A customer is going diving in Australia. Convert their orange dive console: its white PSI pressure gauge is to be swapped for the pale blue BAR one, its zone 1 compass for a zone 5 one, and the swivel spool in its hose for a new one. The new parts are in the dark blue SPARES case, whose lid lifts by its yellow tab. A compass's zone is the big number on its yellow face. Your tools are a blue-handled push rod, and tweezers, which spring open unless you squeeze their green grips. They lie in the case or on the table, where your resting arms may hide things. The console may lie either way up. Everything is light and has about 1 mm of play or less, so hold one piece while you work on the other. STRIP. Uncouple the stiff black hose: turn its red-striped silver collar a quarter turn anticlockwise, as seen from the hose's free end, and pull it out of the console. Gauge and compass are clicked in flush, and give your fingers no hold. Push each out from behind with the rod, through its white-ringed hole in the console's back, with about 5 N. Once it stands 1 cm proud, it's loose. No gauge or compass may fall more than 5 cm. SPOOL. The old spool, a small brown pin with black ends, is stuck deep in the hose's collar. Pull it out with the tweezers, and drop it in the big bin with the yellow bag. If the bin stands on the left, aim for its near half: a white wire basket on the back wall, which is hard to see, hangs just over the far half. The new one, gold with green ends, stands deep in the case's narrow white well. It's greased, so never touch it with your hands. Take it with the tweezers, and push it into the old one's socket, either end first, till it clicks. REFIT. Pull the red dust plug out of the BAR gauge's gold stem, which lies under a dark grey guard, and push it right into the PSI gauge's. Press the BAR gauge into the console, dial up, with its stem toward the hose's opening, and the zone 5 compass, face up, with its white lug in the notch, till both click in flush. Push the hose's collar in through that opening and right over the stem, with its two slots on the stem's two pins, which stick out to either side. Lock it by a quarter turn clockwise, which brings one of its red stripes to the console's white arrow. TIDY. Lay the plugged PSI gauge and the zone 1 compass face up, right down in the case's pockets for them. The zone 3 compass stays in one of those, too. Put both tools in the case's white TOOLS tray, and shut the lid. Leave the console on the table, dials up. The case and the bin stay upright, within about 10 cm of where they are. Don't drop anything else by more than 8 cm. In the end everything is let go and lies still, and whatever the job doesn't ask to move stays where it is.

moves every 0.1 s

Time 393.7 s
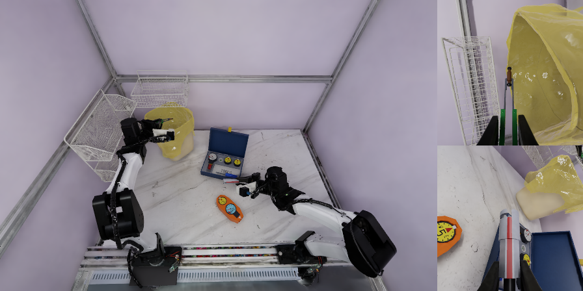C551 R528687352418538542501426568019 L438648409528525593490597477016

L495489507504497501500
L496491506504498501500
L498493504503499501500
L499495502
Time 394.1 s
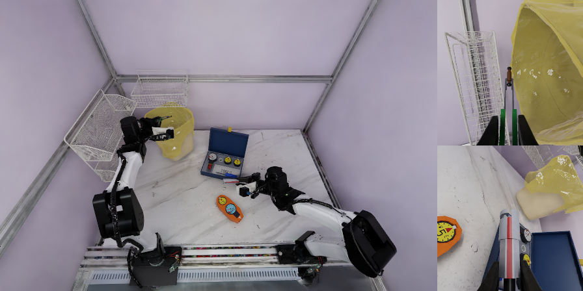C551 R528687352418538542501426568019 L437646411526522594489597480016

L500497501
hold
hold
hold
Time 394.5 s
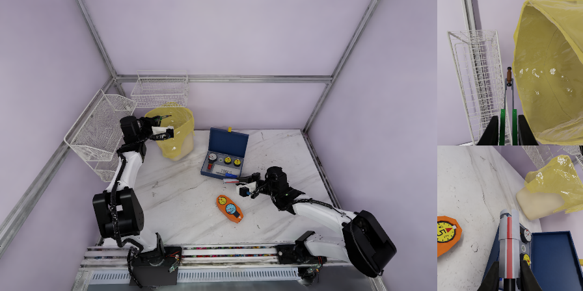C551 R528687352418538542501426568019 L437646411526522594489597481016

hold
L501500500500500500504
hold
hold
hold
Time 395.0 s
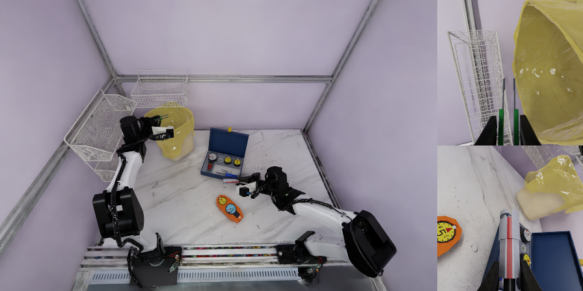C551 R528687352418538542501426568019 L437645411526522594489598481019

hold
hold
hold
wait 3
L514496496496500504500
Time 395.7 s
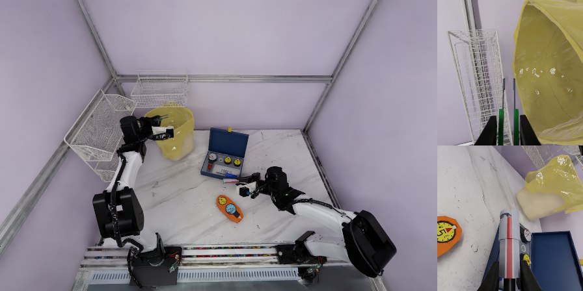C551 R528687352418538542501426568019 L437646411525522594489597480019

L527492492493501509500
L534489489491501512500
L537488485489500514500
L533490481488498516500
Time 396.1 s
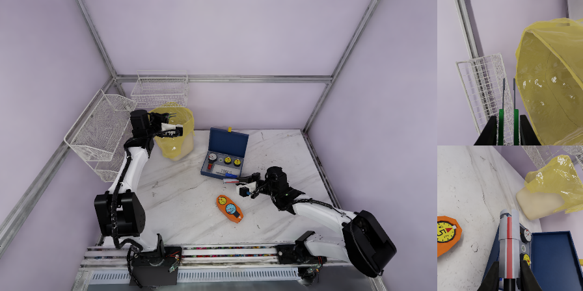C551 R528687352418538542501426568019 L449641411525530592477594476019

L529491480488497515500
L529493478487497516500
L528495478486497517500
L525498480486497516500
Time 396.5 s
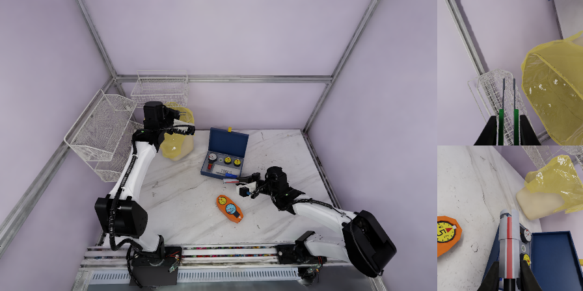C551 R528687352418538542501426568019 L463633406521539590464588471019

L527507482484497517500
L528520485481496519500
L521526487482496518500
L523529485482497519500
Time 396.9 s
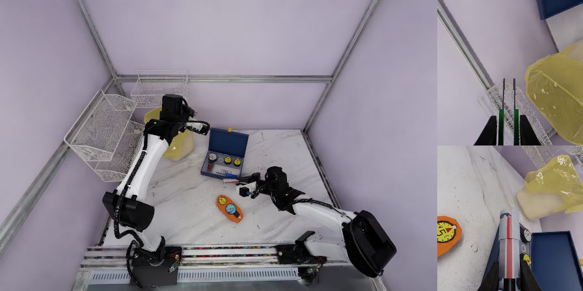C551 R528687352418538542501426568019 L476631403516550585451579463019

L522531484482497520500
L515525487485497517500
L517531486485498518500
L517537485484499520500
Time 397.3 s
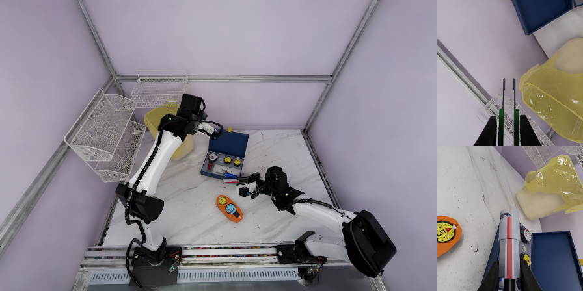C551 R528687352418538542501426568019 L485636401509560580440567456019

L513533488486499518500
L514538488486499518500
L513542487486500519500
L511540488487500518500
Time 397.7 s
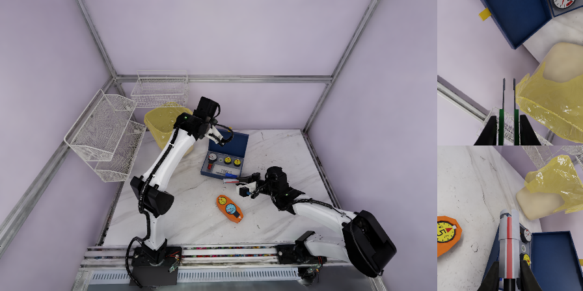C551 R528687352418538542501426568019 L493644399501568573430553452019

L512544489487500518500
L511546489488500518500
L510548489488501518500
L504536491490500514500
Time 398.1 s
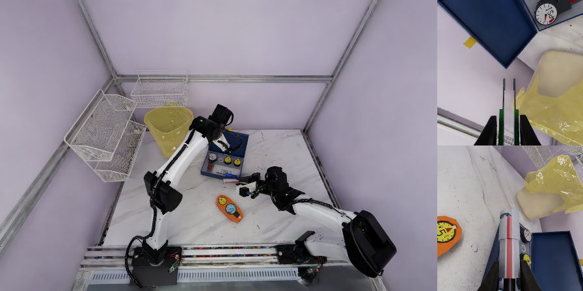C551 R528687352418538542501426568019 L501655398494573568423539450019

L503539491490500515500
L505542491490500516500
L509547491489501517500
L505539491490501515500
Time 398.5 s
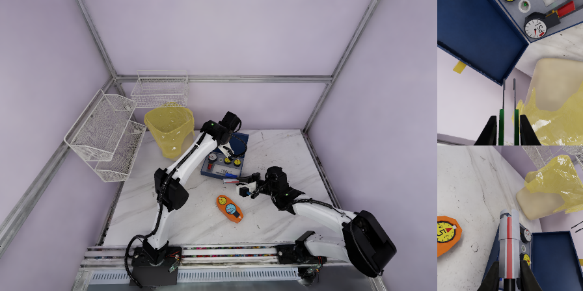C551 R528687352418538542501426568019 L506666397487577563418528449019

L505539491490501515500
L503538491491501515500
L506540492491501516500
L504547494490501517500
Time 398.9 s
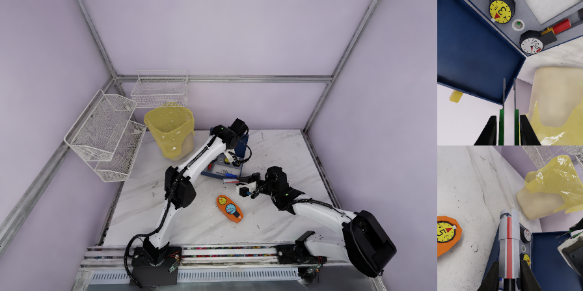C551 R528687352418538542501426568019 L511677397482579559415518450019

L504548495490501516500
L498539494491500514500
L493532497493500512500
L490526499494500510500
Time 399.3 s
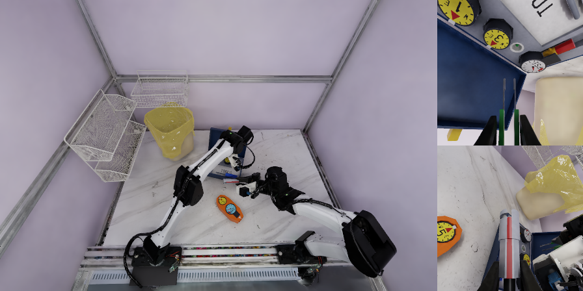C551 R528687352418538542501426568019 L514688398477580555413509451019

L490524500495500509500
L491522499495500509500
L491522500495500508500
L489520500496499508500
